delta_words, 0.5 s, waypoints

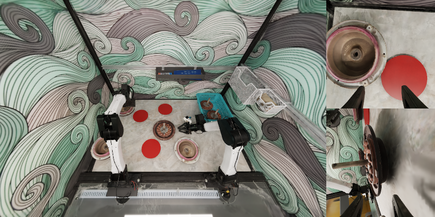R 141 740 400, -95 32 3, 32 95 -1, 40. L -287 649 592, -9 89 44, 99 5 11, 56. Camera 795, 0 76 65, 100 0 0

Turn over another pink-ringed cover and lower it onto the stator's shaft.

R tipaway 0 close 1 L left 50 down 37 away 15 tipnear 1 ccw 3 tipright 2 open 1
